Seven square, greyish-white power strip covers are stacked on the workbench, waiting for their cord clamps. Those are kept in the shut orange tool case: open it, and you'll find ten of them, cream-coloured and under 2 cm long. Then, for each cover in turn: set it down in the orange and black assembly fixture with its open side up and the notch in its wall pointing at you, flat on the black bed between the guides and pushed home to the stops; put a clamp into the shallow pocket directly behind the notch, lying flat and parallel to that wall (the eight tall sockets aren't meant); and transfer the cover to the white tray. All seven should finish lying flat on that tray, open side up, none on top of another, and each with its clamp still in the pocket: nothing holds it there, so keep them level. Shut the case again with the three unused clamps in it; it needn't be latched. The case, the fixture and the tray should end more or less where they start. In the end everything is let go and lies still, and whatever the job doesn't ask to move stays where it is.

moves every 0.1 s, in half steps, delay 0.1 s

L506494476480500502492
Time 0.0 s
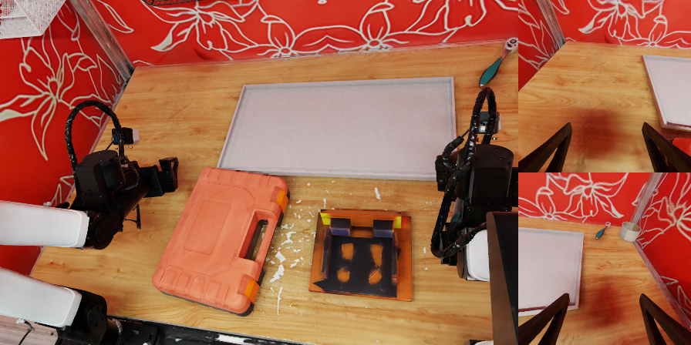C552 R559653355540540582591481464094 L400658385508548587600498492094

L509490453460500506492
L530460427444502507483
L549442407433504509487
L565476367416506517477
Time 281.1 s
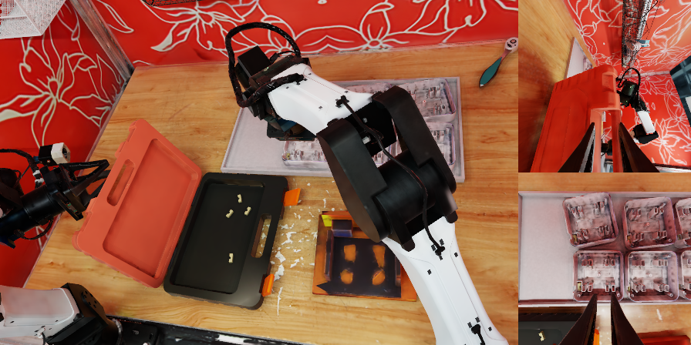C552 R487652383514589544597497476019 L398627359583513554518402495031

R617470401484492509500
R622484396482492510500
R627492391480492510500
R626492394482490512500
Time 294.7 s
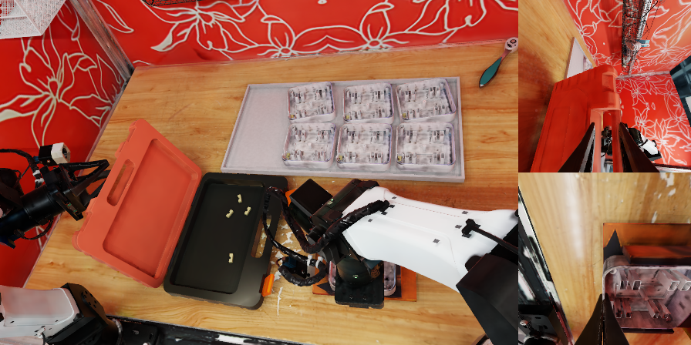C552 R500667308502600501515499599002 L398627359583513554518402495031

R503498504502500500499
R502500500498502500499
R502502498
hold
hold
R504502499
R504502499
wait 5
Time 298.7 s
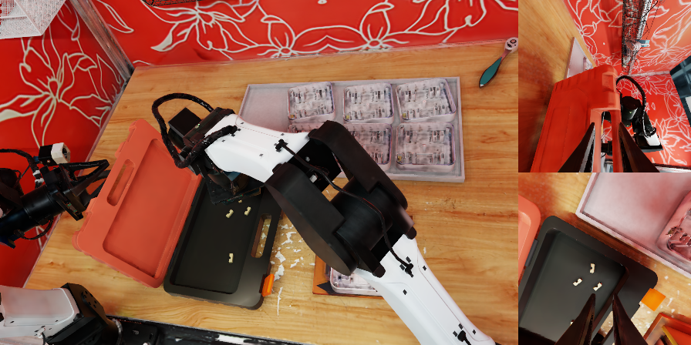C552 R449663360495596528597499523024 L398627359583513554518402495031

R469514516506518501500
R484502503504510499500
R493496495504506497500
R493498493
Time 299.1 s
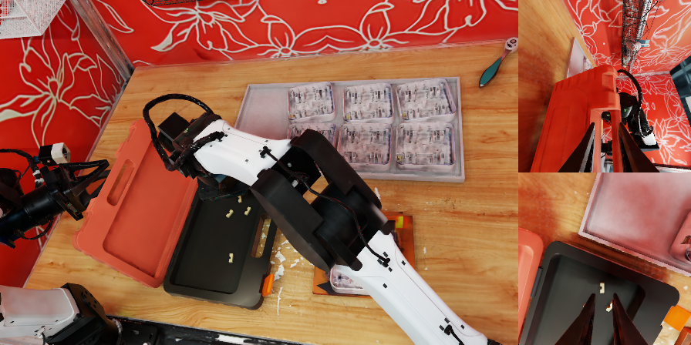C552 R445666364496595531599500513024 L398627359583513554518402495031

R493500493
R491500494
R491502494
R495504495
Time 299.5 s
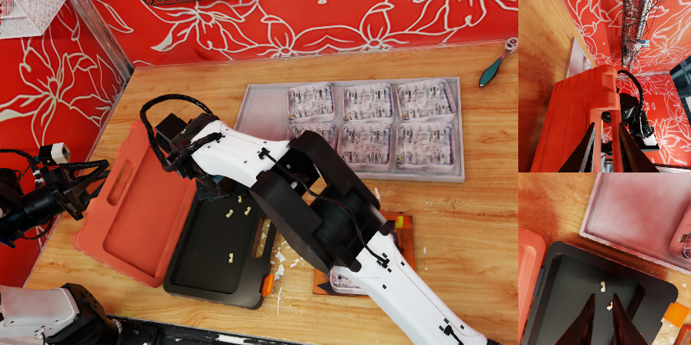C552 R444665363497595532599499512024 L398627359583513554518402495031

R500504500
hold
hold
hold
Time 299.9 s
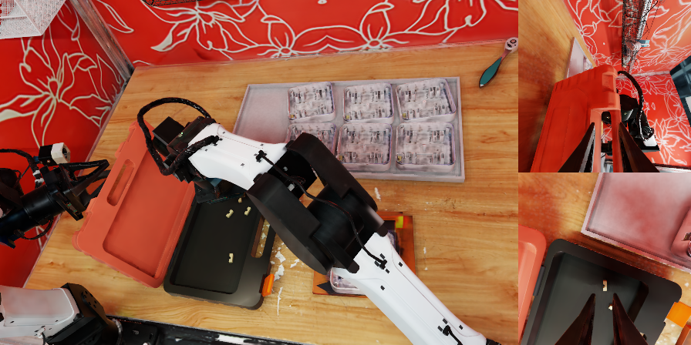C552 R444666363498595533599498512024 L398627359583513554518402495031

hold
R498512502503500504500
R497524505
R498532502
R500530502
R500530502
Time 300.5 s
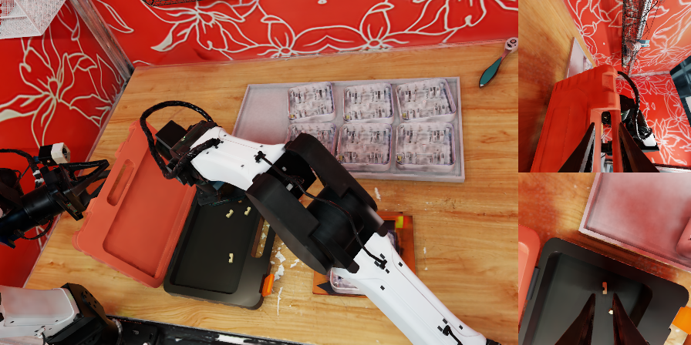C552 R444668363498594533599498512024 L398627359583513554518402495031

R500528502
R498522502500498502500
R502520500
R502516500
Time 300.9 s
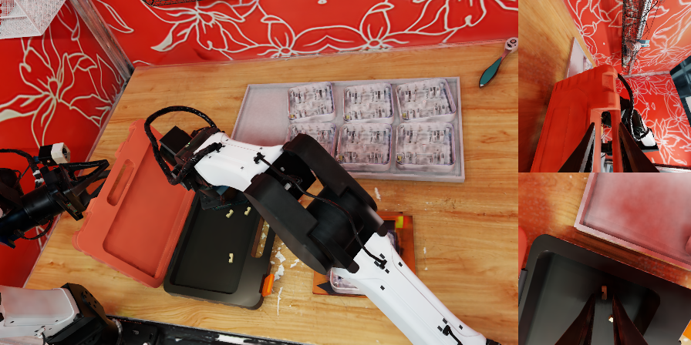C552 R444671363497594533599499512024 L398627359583513554518402495031

R502516498
R500510500
R500510500
R502510500
R502510498
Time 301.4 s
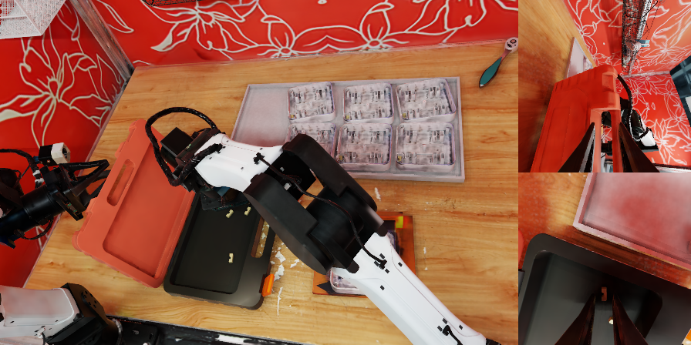C552 R444672363497594533599499512024 L398627359583513554518402495031

R500508498
R500504498
hold
hold
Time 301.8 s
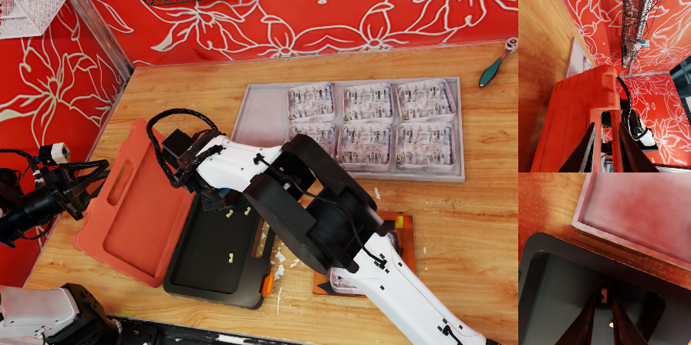C552 R444673363497594534599499512024 L398627359583513554518402495031

R501502496
R501502496
R501502496
R501502496498500498485
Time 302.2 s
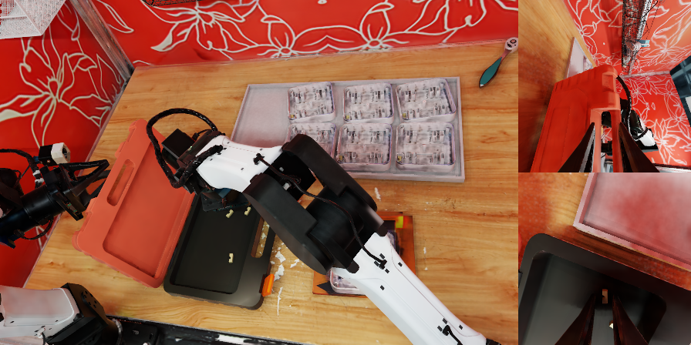C552 R444673363497594534599499513024 L398627359583513554518402495031

R501502496498500498485
R503502495498500498484
R503502495498500498492
R505502493497500496500
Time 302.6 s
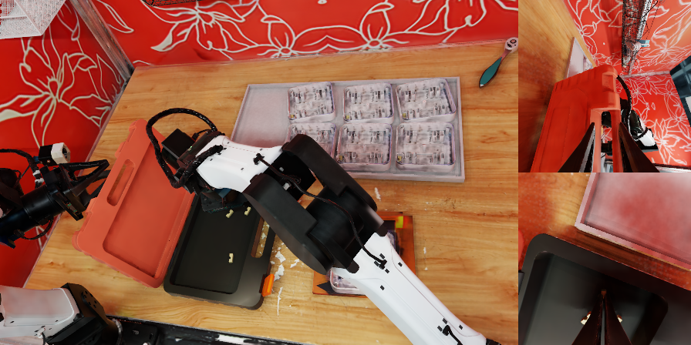C552 R443673363496594534599500513005 L398627359583513554518402495031

R506504491495498497500
R508482488495492497500
R509460486496484499496
R526430468498464500496
R542398453503448504496
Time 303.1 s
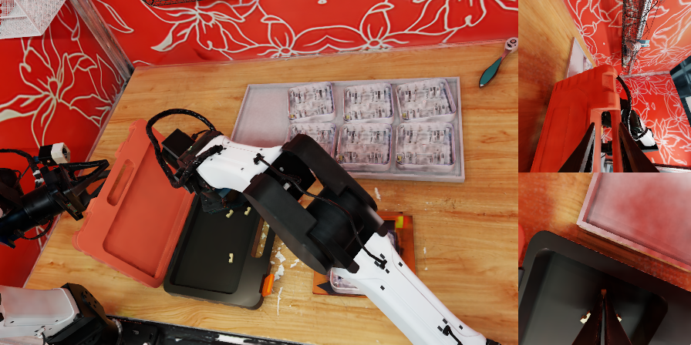C552 R444673361496595532598498518005 L398627359583513554518402495031

R570388433505432507497
R578386432513422514497
R588412421513416516497
R593438414513414516496
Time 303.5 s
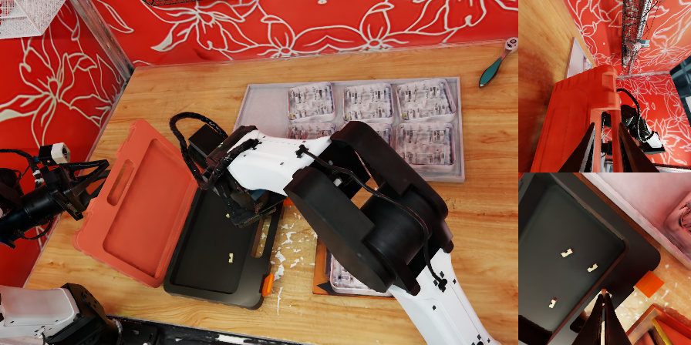C552 R461663347490596524589498546005 L398627359583513554518402495031

R595456406509412515496
R599462401507412513496
R593462404509414515496
R593464404509416515496
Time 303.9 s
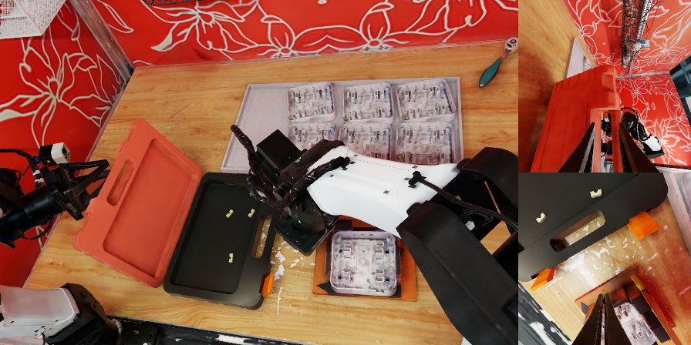C552 R482660329480596517565501576005 L398627359583513554518402495031

R579476415508426511496
R565486426506436509496
R553498437504442509496
R550504441504448509496
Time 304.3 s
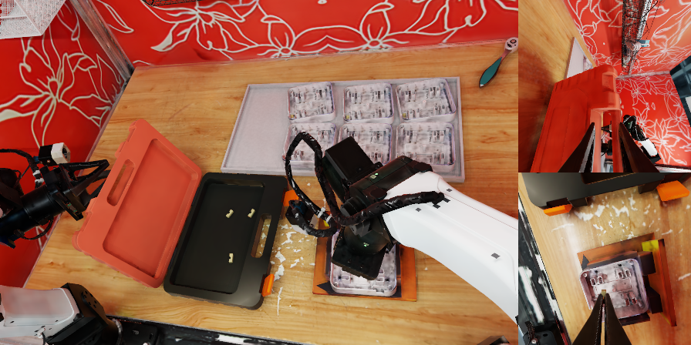C552 R498658317472595511539501592005 L398627359583513554518402495031

R543506449504454509496
R536506454506460509496
R519506472505472507496
R507506484505484507496
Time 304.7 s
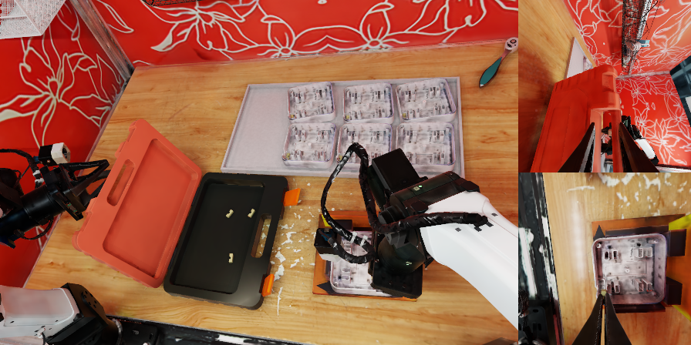C552 R507661309470595506522501598005 L398627359583513554518402495031

R497498496505490507496
R492492502505494507496
R491488506505498507496
R489486506505498507496
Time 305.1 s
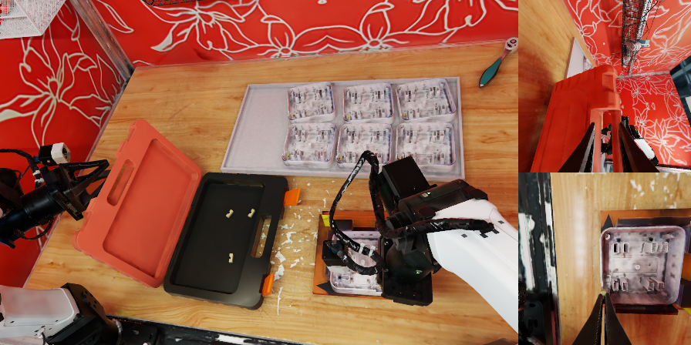C552 R509664307470595503517502599005 L398627359583513554518402495031

R489486506505498507496
R489486506505498507496
R491488506505500507496
R493490505503500505496
R495494505
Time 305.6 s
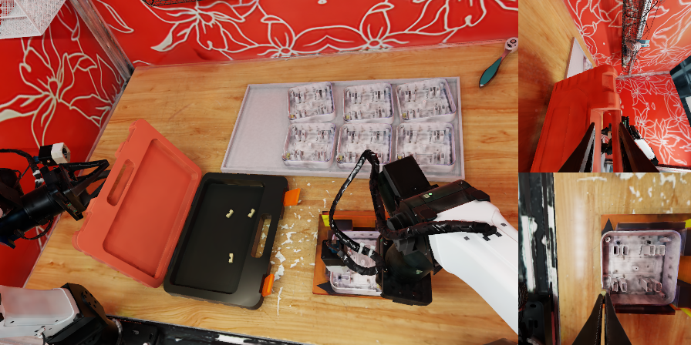C552 R508663307468595505516501599005 L398627359583513554518402495031

R497496505
R499496504
R499496506
R499498506
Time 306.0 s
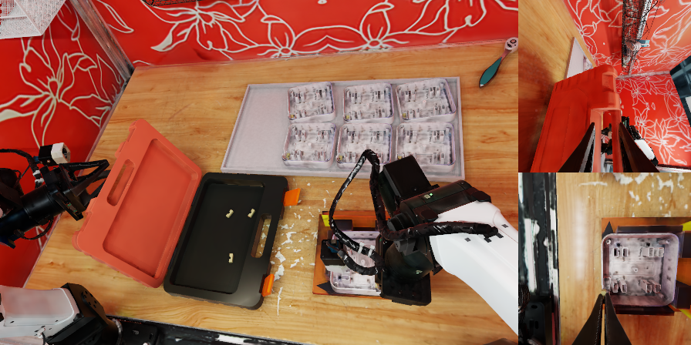C552 R507662307467594505516501599005 L398627359583513554518402495031

R501498504
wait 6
R500502500
R500506500
R500510500
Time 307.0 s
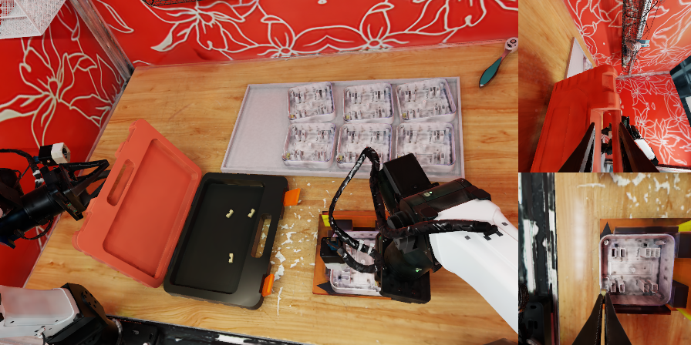C552 R507662308467594505516501599005 L398627359583513554518402495031

R500512500
R502514500
R501516496
R503516493
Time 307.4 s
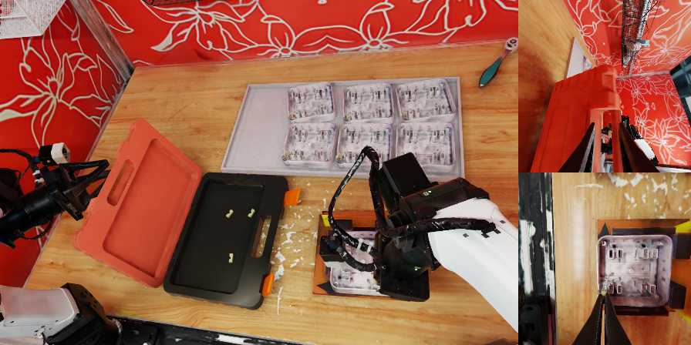C552 R507662309467594506516500599005 L398627359583513554518402495031

R502516491
R502514489
R502514489
R504512489
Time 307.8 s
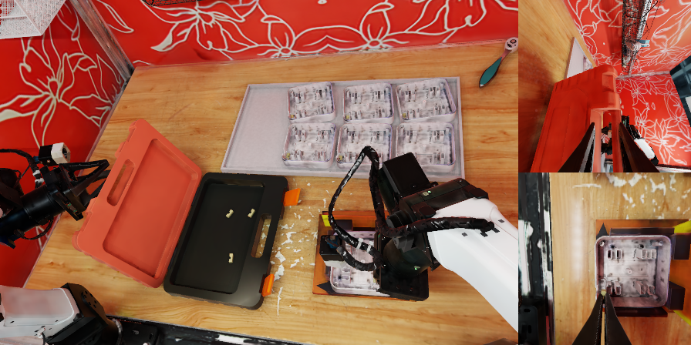C552 R507663310467594506516499599005 L398627359583513554518402495031

R504512489
R502510491
R501506494
hold
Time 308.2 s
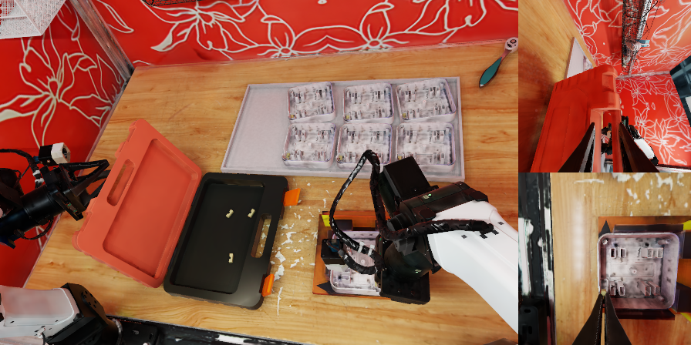C552 R507664308467594505516500599005 L398627359583513554518402495031

hold
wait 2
R500500500500500500514
R500500500502500500508
R502500498500500500505
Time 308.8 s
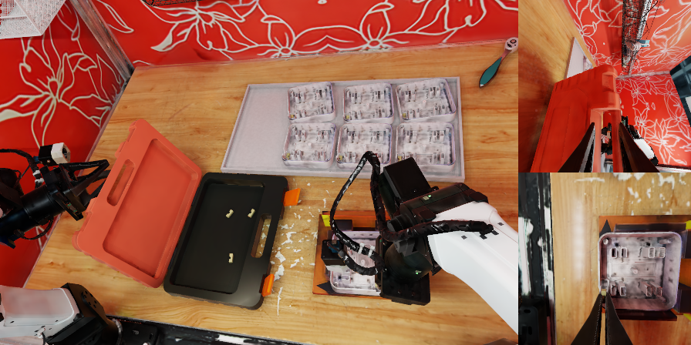C552 R508664308467594505516500599011 L398627359583513554518402495031

R502500498
R502496502500502500500
R501492504502504500500
R487492505502504500509
R472492503502506500509
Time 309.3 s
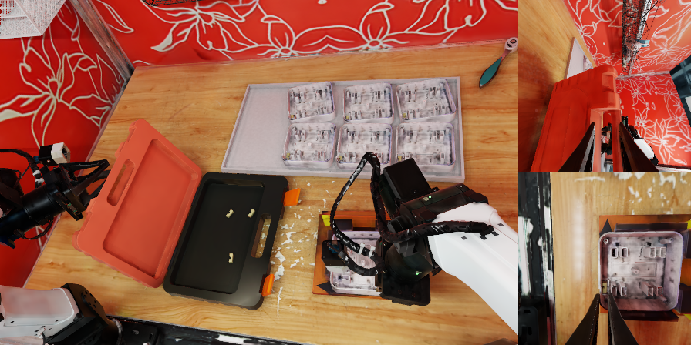C552 R508664308467594505517500599014 L398627359583513554518402495031

R463492499502502500512
R463492499502500500507
R476494505
R488494511504506499500
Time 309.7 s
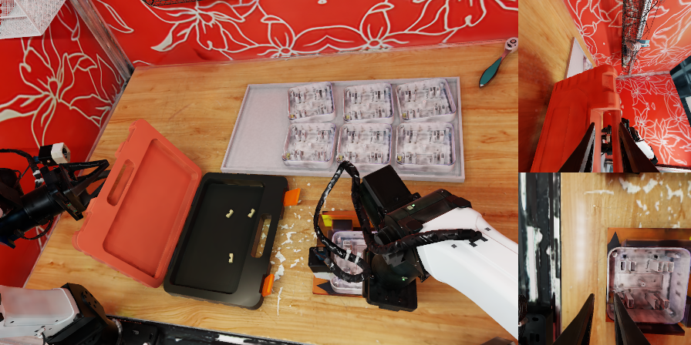C552 R502664306466594503514502599027 L398627359583513554518402495031

R497494515504506499500
R498494513
R498494513
R498494513
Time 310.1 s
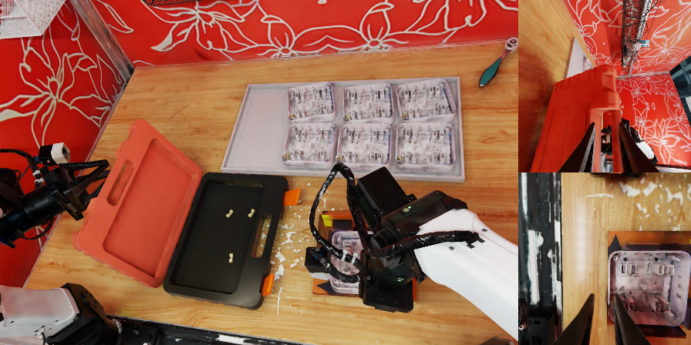C552 R501664306466594504516502599027 L398627359583513554518402495031

R498494511
R498494511
R497496507
hold
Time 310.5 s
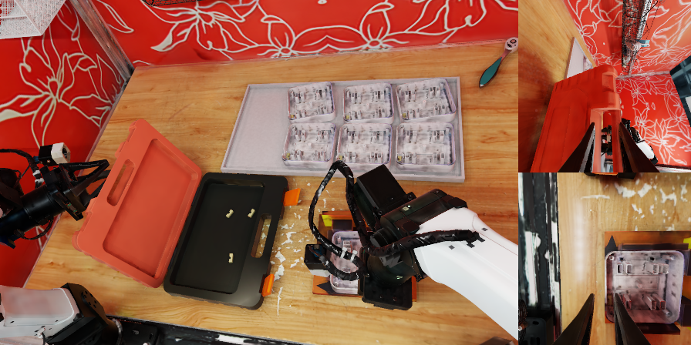C552 R501663307467594506517500599027 L398627359583513554518402495031

hold
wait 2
R484494503504494522500
R470490504511488545500
R468490502512488561500
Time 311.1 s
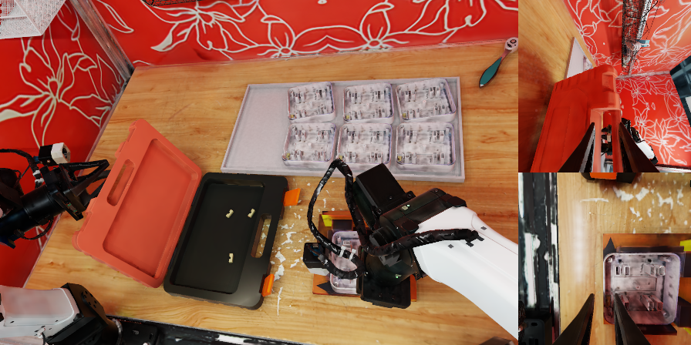C552 R500663308463593507516499599027 L398627359583513554518402495031

R471496496513488567500
R475500495511488557500
R478502494511490545500
R484510491507492527500
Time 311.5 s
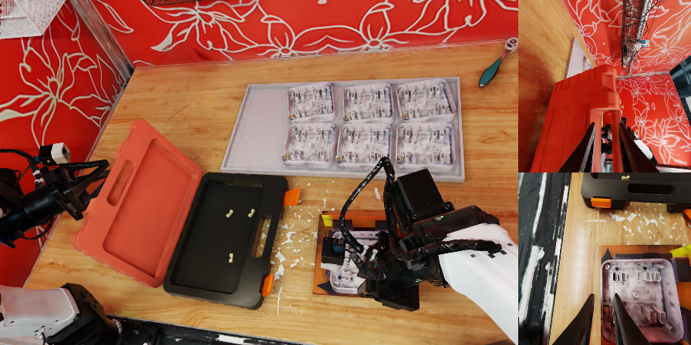C552 R499664309441580510517500599027 L398627359583513554518402495031

R489522486501494514500
R493520485498496509500
R495512487497496507500
R494504489500496508500
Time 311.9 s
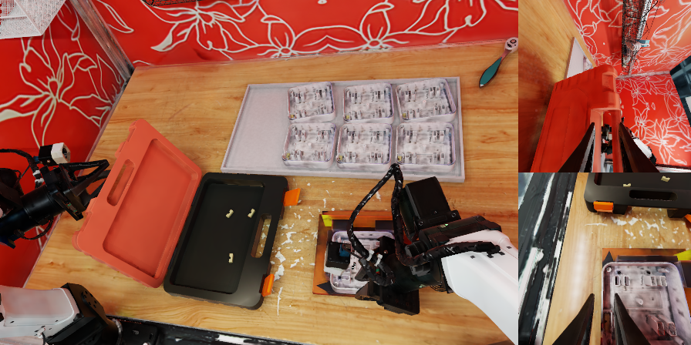C552 R498667309437577511516499599027 L398627359583513554518402495031

R496504489499496506500
R495504487497498507500
R495506487497498507500
R498504488497498505500
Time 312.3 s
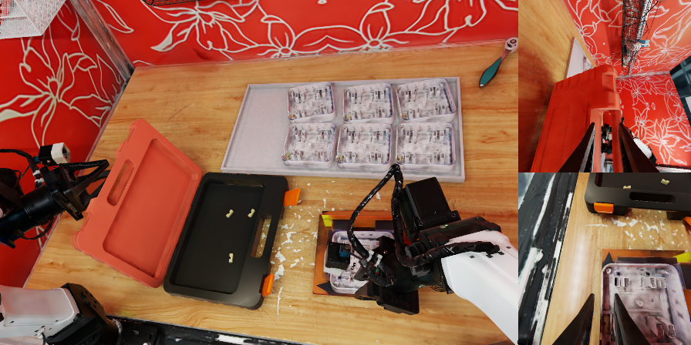C552 R498667308436576511515499599027 L398627359583513554518402495031

R498502492
hold
hold
hold
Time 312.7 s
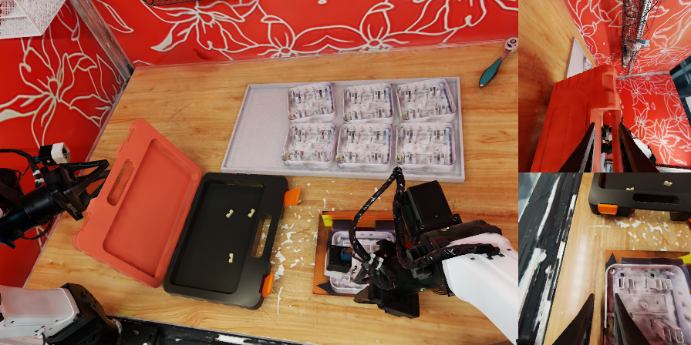C552 R497667307434575510514500599027 L398627359583513554518402495031

hold
hold
R500500502500500500483
R501500504500500500483
R500502502498500500480
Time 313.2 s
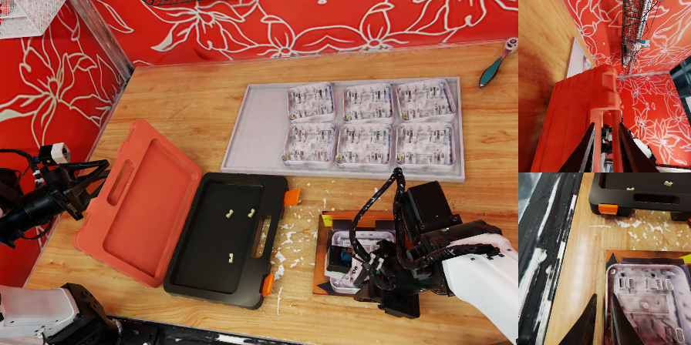C552 R498667307434575509514500599016 L398627359583513554518402495031

R500500500498500500489
R499496496
R501496494496502499500
R500490490
